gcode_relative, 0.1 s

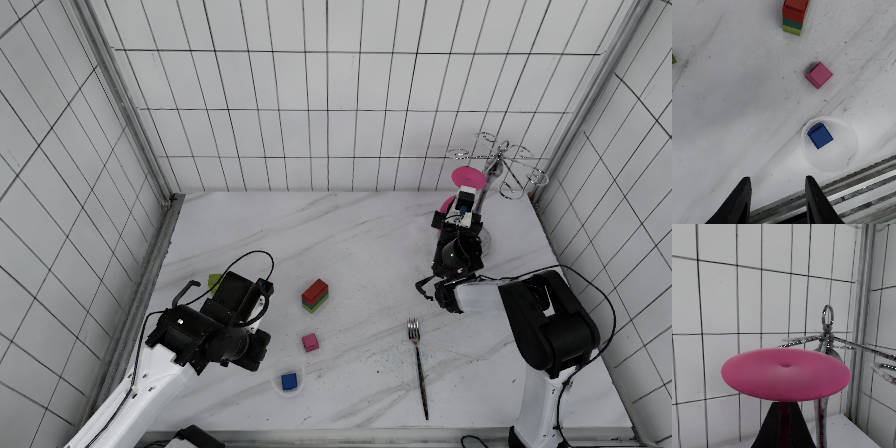R 504 -237 265, 89 -33 31, -34 -94 1, 8. L 186 213 171, 34 -14 -93, -39 -92 -1, 36. Camera -130 60 897, 65 -1 -76, 0 -100 1

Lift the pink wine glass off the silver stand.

T1 G91 G1 X2.1 Y-3.7 Z-0.6 A0.0 B0.0 C0.0 S0.6
T2 G91 G1 X0.0 Y0.0 Z0.0 A0.0 B0.0 C0.0 S36.4
